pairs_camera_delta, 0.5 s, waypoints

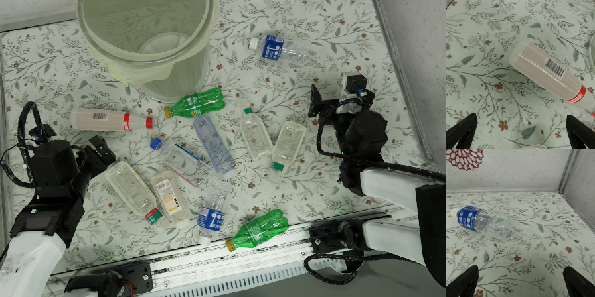R 276 -152 712, -7 -87 48, 100 -9 -2, 94. L -330 7 680, -24 -46 85, 85 -52 -4, 94. Camera 771, 0 -17 -98

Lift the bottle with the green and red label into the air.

L: position x=+78 y=+66 z=-12 rotation rx=-30.9 ry=+11.4 rz=-9.6
